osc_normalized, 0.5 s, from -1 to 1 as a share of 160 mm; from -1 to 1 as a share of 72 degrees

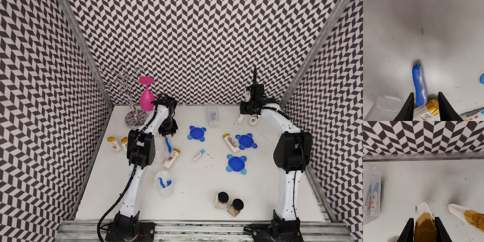R 584 -261 135, 60 3 -80, 1 -100 -3, 24. L 456 168 56, -1 -2 -100, 31 -95 2, 33. Camera -112 75 887, 63 2 -78, 1 -100 -2

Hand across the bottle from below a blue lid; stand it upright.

[0.037, -0.004, 0.006, 0.002, -0.010, 0.000, 0.55, 0.000, 0.002, 0.005, 0.000, 0.000, 0.000, 0.31]
